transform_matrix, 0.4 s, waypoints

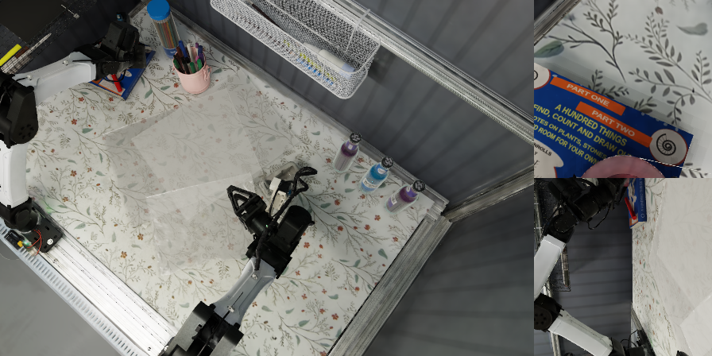R 392 -126 161, 17 97 -18, -3 -18 -98, 50. L 563 424 54, 52 42 -75, 61 -79 -2, 47. Camera 244 -343 1120, 23 18 -96, 62 -78 0
right matrix: 0.985 -0.027 0.169 0.392 -0.171 -0.176 0.969 -0.126 0.004 -0.984 -0.178 0.161; gripper: 0.050
left matrix: 0.598 0.611 0.518 0.563 0.448 -0.791 0.417 0.424 0.665 -0.017 -0.747 0.054; gripper: 0.047

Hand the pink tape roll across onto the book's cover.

left matrix: 0.551 0.657 0.514 0.566 0.466 -0.753 0.464 0.438 0.692 -0.016 -0.722 0.049; gripper: 0.003
